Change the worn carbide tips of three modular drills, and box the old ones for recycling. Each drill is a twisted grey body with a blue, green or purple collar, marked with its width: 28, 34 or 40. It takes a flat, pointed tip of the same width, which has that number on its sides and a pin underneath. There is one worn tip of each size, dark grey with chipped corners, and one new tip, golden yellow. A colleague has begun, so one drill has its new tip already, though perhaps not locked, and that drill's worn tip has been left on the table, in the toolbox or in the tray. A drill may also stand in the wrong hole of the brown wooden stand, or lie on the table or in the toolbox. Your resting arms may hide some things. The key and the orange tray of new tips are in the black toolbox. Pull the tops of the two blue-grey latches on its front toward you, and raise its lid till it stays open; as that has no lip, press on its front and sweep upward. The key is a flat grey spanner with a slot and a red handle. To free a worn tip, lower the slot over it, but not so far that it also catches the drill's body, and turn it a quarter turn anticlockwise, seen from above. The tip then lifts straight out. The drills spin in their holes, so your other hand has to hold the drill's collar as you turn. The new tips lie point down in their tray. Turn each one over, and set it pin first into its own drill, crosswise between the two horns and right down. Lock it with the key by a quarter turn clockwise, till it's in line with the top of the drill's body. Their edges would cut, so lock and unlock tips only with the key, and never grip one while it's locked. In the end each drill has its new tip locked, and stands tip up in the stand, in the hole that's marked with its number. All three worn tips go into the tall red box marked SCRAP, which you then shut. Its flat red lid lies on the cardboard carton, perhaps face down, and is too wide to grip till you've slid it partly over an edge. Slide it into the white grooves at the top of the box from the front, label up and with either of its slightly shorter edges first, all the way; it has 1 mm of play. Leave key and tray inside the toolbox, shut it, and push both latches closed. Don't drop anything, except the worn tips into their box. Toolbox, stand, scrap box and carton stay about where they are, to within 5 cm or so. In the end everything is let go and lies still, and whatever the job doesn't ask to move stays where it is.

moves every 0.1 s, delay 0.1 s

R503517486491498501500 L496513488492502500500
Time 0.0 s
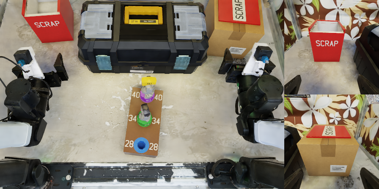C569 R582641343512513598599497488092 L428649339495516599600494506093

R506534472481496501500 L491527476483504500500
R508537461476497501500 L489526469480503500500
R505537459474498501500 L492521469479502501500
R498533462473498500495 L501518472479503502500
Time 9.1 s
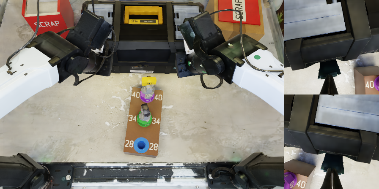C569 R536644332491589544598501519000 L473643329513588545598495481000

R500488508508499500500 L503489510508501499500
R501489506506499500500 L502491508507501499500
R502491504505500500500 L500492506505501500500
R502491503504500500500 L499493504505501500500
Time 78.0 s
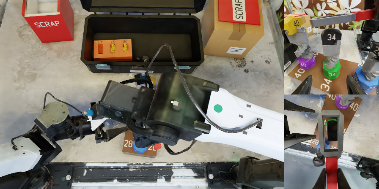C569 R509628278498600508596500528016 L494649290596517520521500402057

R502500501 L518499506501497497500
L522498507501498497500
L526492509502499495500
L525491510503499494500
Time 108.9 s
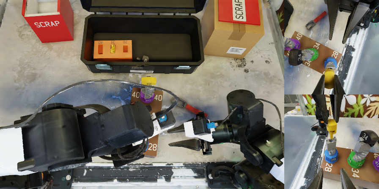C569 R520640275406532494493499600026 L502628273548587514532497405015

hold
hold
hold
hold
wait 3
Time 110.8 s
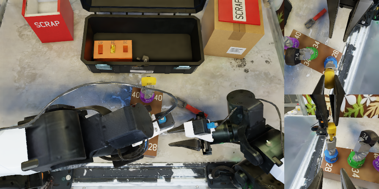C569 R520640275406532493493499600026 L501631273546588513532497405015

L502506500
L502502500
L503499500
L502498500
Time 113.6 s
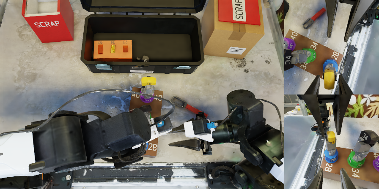C569 R520640275406532493493500600026 L501636272547587513531498405031

L495462497499503503500
L501461511500505500500
L503470524499507500500
L503486535498506502500
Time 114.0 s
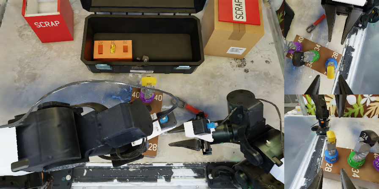C569 R520640275406532493493500600026 L503625274550586514529499404031

L506492537497506503500
L508498534497505501500
L509501532498503500500
L504509517498502500500
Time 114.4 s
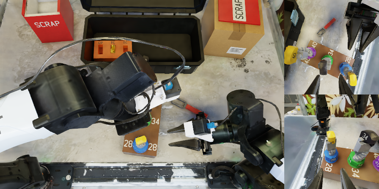C569 R520640275406532493493500600026 L504624289547587513529499404031

L504512506498501499500
L504507499498502498500
L502504497497501498500
L503498498498501497500
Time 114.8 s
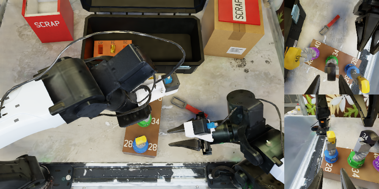C569 R520640275406532493493500600026 L504628292545588513529499404031

L503497498498501498500
L502498497
L502498497
L501498498
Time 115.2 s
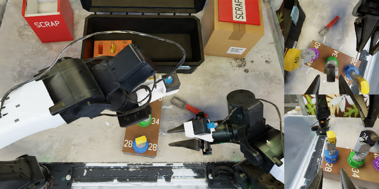C569 R520640275406532493493500600026 L504628292546588512528498404031

L501498499
hold
hold
hold
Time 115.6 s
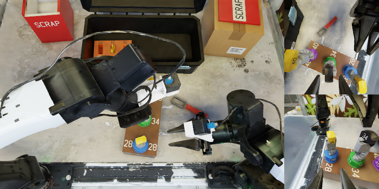C569 R520640275406532493493500600026 L505628291547588510527497404031

hold
hold
hold
hold
hold
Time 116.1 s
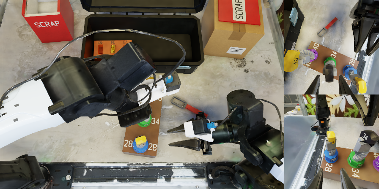C569 R520640275406532493493500600026 L505627292547587511527497404031

hold
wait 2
L502508502500499499500
L504516503501498498500
L502520502500498499500
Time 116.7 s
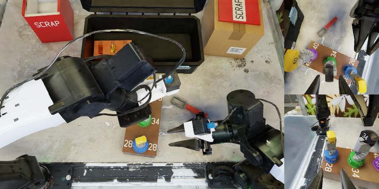C569 R520640275406532493493500600026 L505628292547587511528497404031

L498522499499499501500
L499512500
L500506501
L501504501
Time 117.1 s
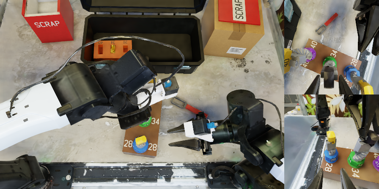C569 R520640275406532493493500600026 L504633292546588510528496404031

L500504500
L500504500500499499476
L500504500500499499476
L500503500500499499488
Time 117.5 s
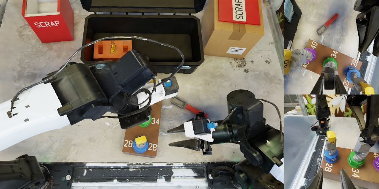C569 R520640275406532493493500600026 L505633292546588510528496404018

L499502500500499500492
L500502500500500500492
L500502500500500500492
L500502499
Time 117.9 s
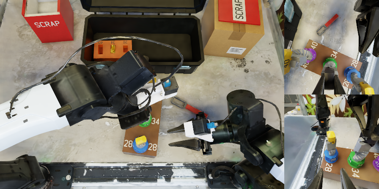C569 R520640275406532493493500600026 L505633292547588511529496404016

L500502500
L497498498499500502490
L495493497499500503490
L493489496498500504490
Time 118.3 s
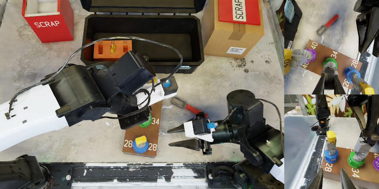C569 R520640275406532493493500600026 L505633292547587511529496404016

L491484495497500505490
L494467497498500503490
L494452497499501502490
L483452509503499499490
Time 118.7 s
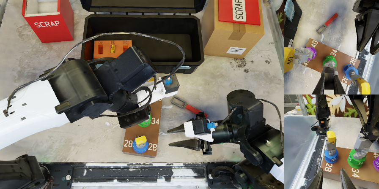C569 R520640275406532493493500600026 L504629292545589509529495404016

L472463521506497497490
L455475535508490496490
L448473542511486494490
L445469549516481491490
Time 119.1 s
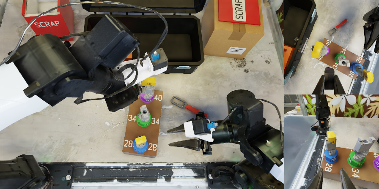C569 R520640275406532493493500600026 L496619301546587519538499408016

L448466556521477489490
L449466563525472488490
L449466569527468487490
L448466572529464486490
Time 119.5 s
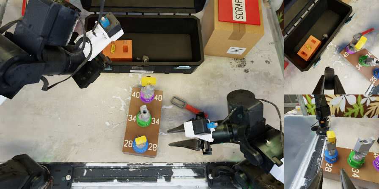C569 R520640275406532493493500600026 L477614318545578544563508423016

L448464573530462484490
L448464572531461484490
L447464572532461483490
L446467570532462484490
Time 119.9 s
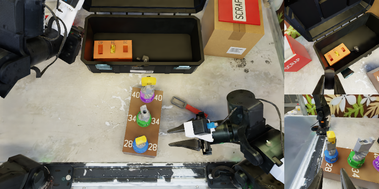C569 R520640275406532493493500600026 L460614338529561574588513455016

L446472569531462484490
L447481568529465486490
L447486565527467487490
L448491561525471489490
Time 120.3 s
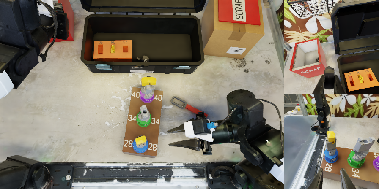C569 R520640275406532493493500600026 L444616359504542591599509492016

L449494558523474491490
L456496550519480494490
L461496543515484495490
L467491536513487497490
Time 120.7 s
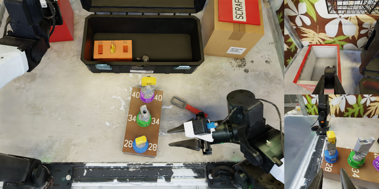C569 R520640275406532493493500600026 L429627375483534593599503517016

L471487534512489497490
L481480524511492498490
L489478515509495499490
L495475509509497500490
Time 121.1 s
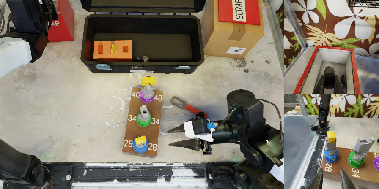C569 R520640275406532493493500600026 L422632382476532592597500526016

L497474508508497500490
L497475508508497500490
L497477507507497500490
L498481506506498500490
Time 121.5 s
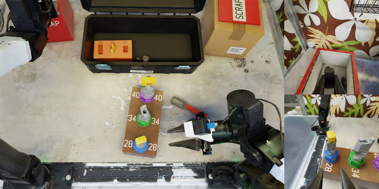C569 R520640275406532493493500600026 L421630384475529592596499527016

L499489504503499500490
L500496502
hold
L500502500
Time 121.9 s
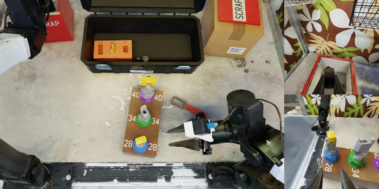C569 R520640275406532493493500600026 L421625385473524593596498528016

L501503500
L501503500
L501503500
L500503500
L500503500
L501502499
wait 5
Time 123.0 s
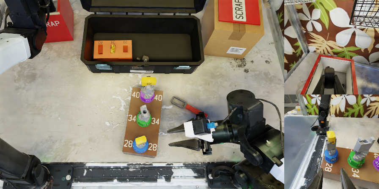C569 R520640275406532493493500600026 L420626385473525593596498528016

hold
hold
L500500500501500500519
L500500500500500500519
L500500500500500500515
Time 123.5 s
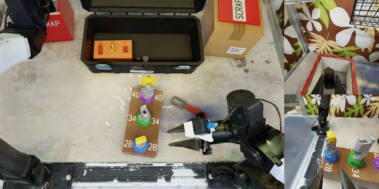C569 R520640275406532493493500600026 L420626385473525593596498528026

hold
hold
hold
hold
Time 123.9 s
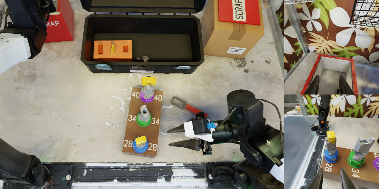C569 R520640275406532493493500600026 L420626385473525593596498528033

hold
L511514487491500499500
L523529475481500497500
L535533456474501496500
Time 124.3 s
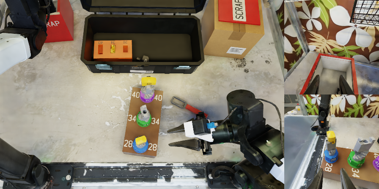C569 R520641275406532493493500600026 L421628384473529592596498528033

L544529441471502496500
L542522430470502496500
L537524424468501497500
L538532427464503496500
